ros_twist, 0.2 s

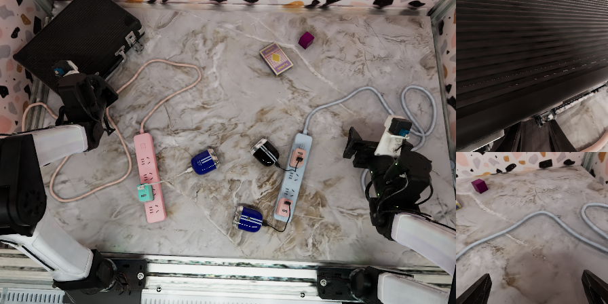R 358 -340 62, 89 -5 -46, -8 -100 -3, 94. L 487 386 19, 76 23 -60, 50 -81 32, 26. Camera 132 8 769, 23 2 -97, 4 -100 -1

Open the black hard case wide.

right_twist: {linear: {x: 0.000, y: 0.000, z: 0.000}, angular: {x: 0.00, y: 0.00, z: 0.00}}
right_gripper: {position: 0.094}
left_twist: {linear: {x: 0.000, y: -0.002, z: -0.001}, angular: {x: -0.01, y: 0.00, z: -0.02}}
left_gripper: {position: 0.026}
